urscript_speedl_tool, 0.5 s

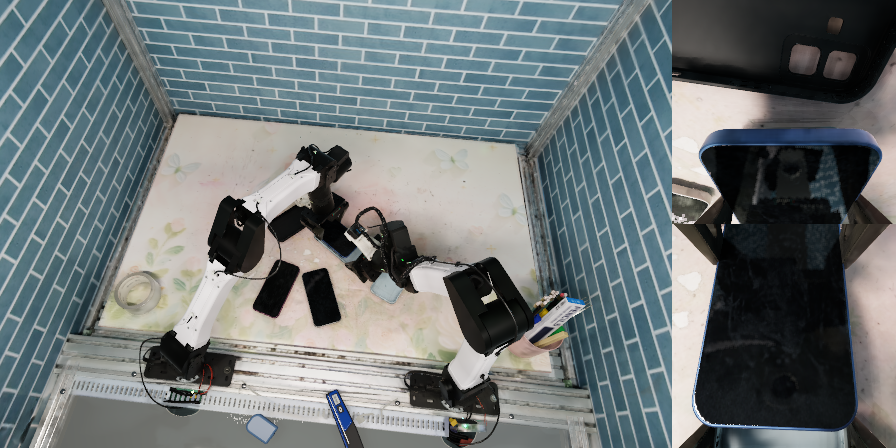R 80 975 442, -55 71 44, 63 0 78, 75. L 2 943 509, 16 97 -16, 67 1 75, 71. Camera 988, 2 88 48, 100 -2 0

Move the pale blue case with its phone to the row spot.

speedl(in_tool([0.000, 0.000, 0.000, 0.00, 0.00, 0.00]), a=5) # right
rq_move(62) # right
speedl(in_tool([-0.008, 0.004, 0.004, 0.00, 0.03, -0.02]), a=5) # left
rq_move(90) # left
